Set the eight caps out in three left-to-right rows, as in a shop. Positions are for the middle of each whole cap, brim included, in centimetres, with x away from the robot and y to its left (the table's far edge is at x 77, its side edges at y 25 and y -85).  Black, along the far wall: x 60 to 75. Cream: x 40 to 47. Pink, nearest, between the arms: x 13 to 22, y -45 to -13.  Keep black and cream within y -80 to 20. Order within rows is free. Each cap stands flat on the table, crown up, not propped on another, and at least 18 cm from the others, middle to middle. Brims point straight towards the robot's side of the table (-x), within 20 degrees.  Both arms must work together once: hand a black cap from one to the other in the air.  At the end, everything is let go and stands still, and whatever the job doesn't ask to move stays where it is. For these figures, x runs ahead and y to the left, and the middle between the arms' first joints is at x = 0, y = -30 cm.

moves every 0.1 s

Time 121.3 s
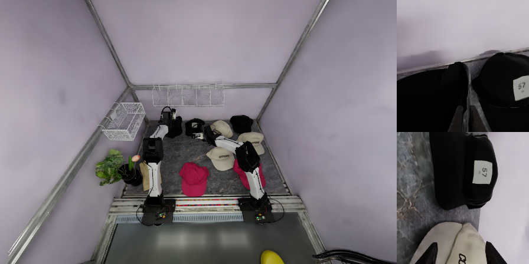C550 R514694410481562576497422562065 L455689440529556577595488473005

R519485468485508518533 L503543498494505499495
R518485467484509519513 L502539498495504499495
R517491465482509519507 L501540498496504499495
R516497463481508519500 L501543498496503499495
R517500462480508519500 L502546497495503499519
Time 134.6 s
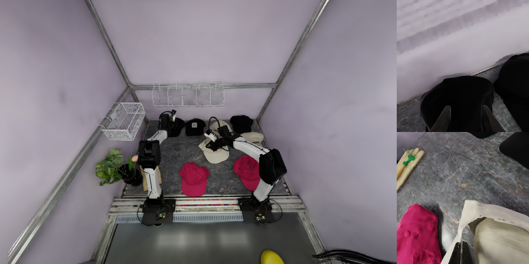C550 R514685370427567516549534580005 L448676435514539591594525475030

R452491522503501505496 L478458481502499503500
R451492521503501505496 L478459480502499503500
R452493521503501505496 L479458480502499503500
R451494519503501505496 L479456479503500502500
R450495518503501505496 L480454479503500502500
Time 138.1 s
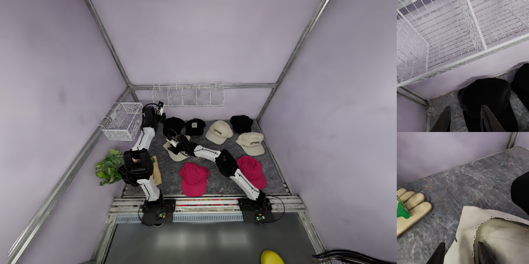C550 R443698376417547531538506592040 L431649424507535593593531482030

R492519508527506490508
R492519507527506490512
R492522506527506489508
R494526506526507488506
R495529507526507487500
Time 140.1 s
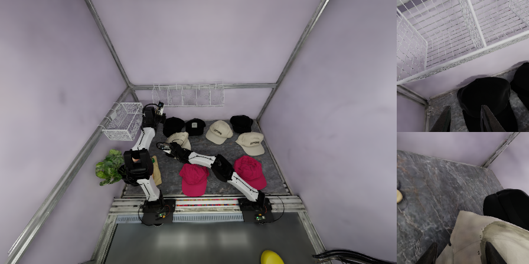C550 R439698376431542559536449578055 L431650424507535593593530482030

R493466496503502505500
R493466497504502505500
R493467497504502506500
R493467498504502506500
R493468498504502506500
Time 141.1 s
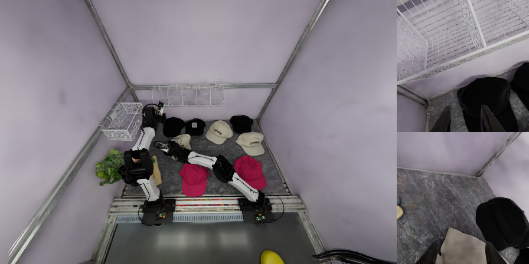C550 R437689375431537562539447575055 L431650424507535593593530482030

R501505502
R501505502
R501505501
R501506501
R501507501
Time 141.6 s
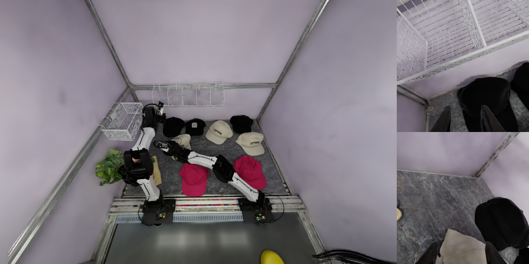C550 R437688375430536562541448575055 L431650424507535593593530482030

R501507501
R501508501
R501508500
R501507500
R501507500
R500506500
R500505499
R500505499
R500505499
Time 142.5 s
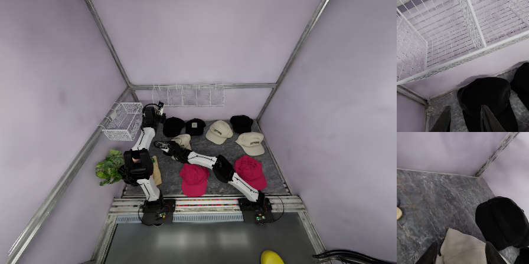C550 R437689375431536562541448575055 L431650424507535593593530482030

R500504500
R500503500
R500503500
R509500502500502496500
R519497505500505493500
R533492508500509488486
R542478511501512486486
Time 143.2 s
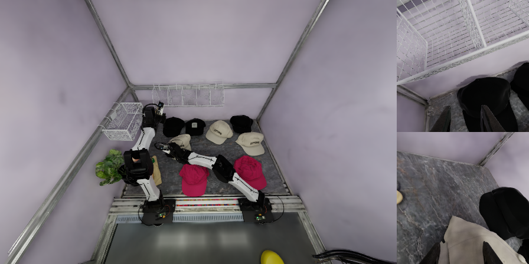C550 R442695375437544563538447576046 L431650424507535593593530482030

R540465513503512489492
R544460515505513490500
R548467514504514488500
R546479511503512486500
R548484511502513485500
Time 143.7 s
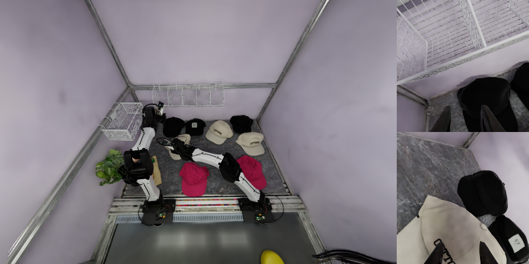C550 R455687379452549572541440568042 L431650424507535593593530482030

R551486511502513484500
R549485510502512485500
R551485512502513485500
R552485513503514485500
R549487512502513486500
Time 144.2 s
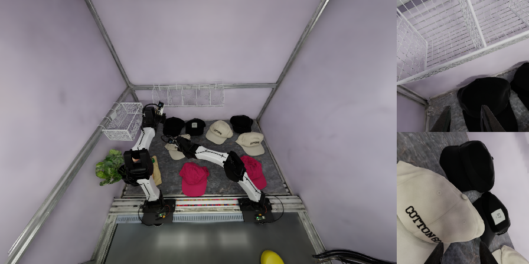C550 R471686383471555578540433562042 L431650424507535593593530482030

R551491512502513486500
R553493512502513485500
R552493511502513486500
R553492511503513486500
R553492510503513486500
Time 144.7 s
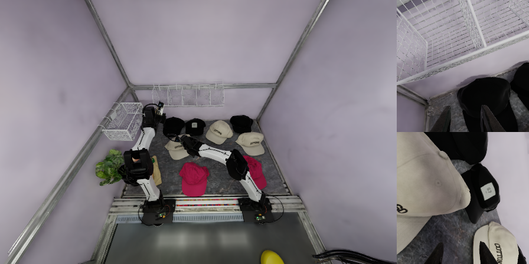C550 R487690388492558581538427556042 L431650424507535593593530482030

R552492509503513486500
R553493509503513486500
R554494509503513486500
R553495507502513487500
R553495507502513487500
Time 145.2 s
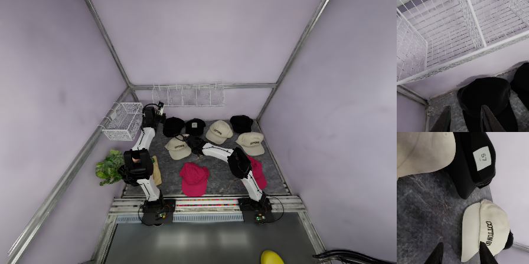C550 R504694392512557581534421551042 L431650424507535593593530482030

R553496507502513487500
R552496506502513488500
R549499506502513489500
R544499505503512490500
R538499504503510491500
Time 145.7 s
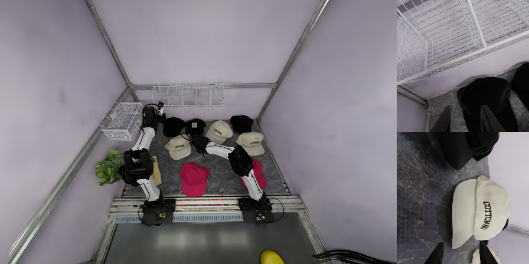C550 R520700395530555578530417547042 L431650424507535593593530482030

R533499503502508492500
R524496503503507494500
R518496505503505495500
R513498505503504496500
R511502504502503497500
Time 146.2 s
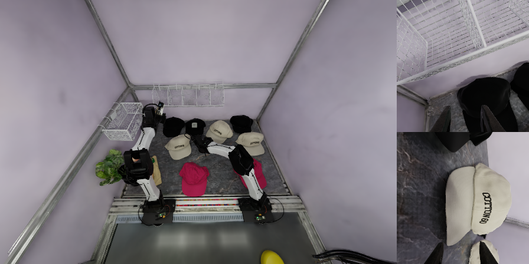C550 R526701396535553577530415544042 L431650424507535593593530482030

R511505504501503496500
R511507504501502495500
R511509504500502495500
R511512503500502494500
R510511502499502494500
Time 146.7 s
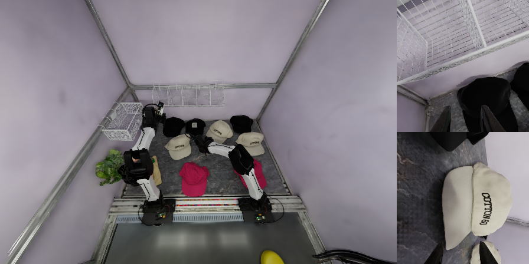C550 R527702398536552578532415542042 L431650424507535593593530482030

R509510501499502494500
R509508500499501494500
R508506500499501494500
R509506500499501494500
R508504500499502494500
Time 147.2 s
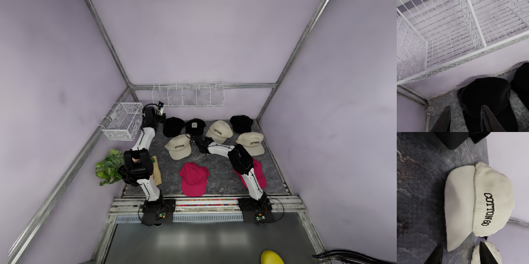C550 R528703398536551578531415542042 L431650424507535593593530482030

R507504500499502495500
R506504499499501496500
R503501499
R502498500
hold
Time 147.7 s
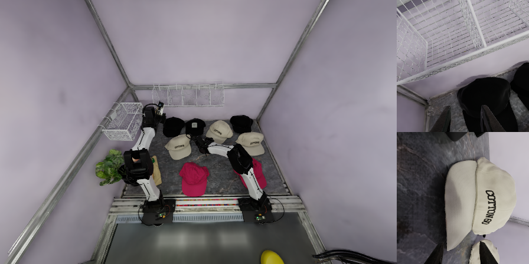C550 R529705398539550577528414542042 L431650424507535593593530482030

hold
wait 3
R500501501
R500504502
R501506503
R501509504
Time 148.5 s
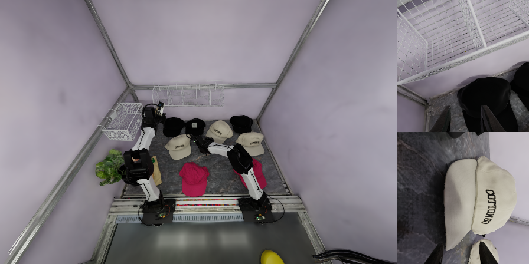C550 R530705398540550577527414542042 L431650424507535593593530482030

R501512505
R500515504
R500516503
R499516502
R498515501
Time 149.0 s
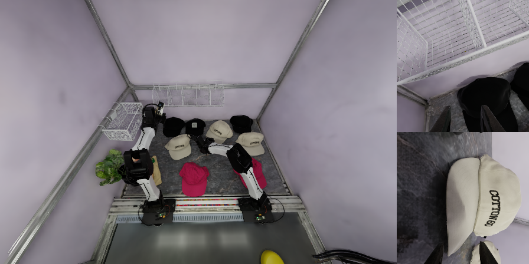C550 R531707399540550577527413542042 L431650424507535593593530482030

R497515501
R497517501
R498517501
R498518500
R498517500
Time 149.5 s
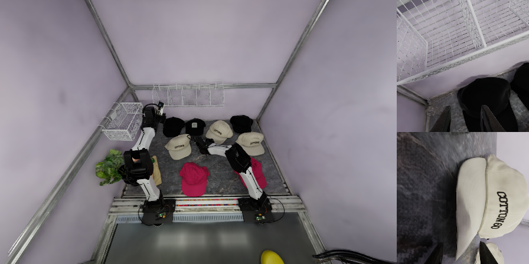C550 R531711400540550577527413542042 L431650424507535593593530482030

R497517501
R498517501
R498517500
R498517499
R499518498
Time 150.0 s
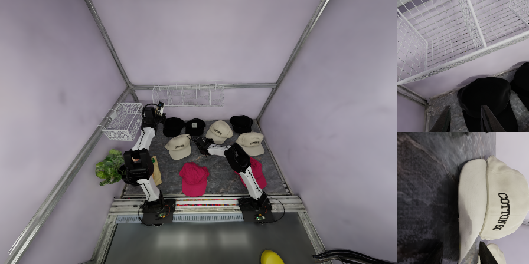C550 R531712400540548578528413540042 L431650424507535593593530482030

R499518498497499501500
R499518497497499501500
R500500500500500500500
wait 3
R501500502498499500500
R502500504496499500500
R506500511496499500500
R509500517496499501500
